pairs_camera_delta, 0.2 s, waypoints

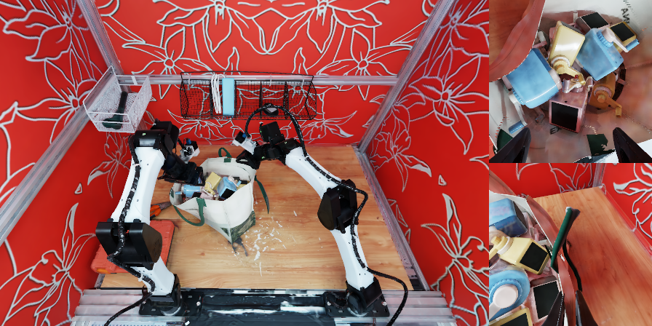R -21 -14 914, -80 20 57, 27 -72 64, 10. L -178 64 769, 31 49 81, 91 8 -40, 80. Camera 880, 0 -65 -76

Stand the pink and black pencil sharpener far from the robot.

R: position x=+5 y=+2 z=-1 rotation rx=-0.6 ry=-0.3 rz=-1.0 grip=-10 | L: position x=-2 y=+4 z=+1 rotation rx=-0.6 ry=+0.2 rz=-1.2 grip=-7
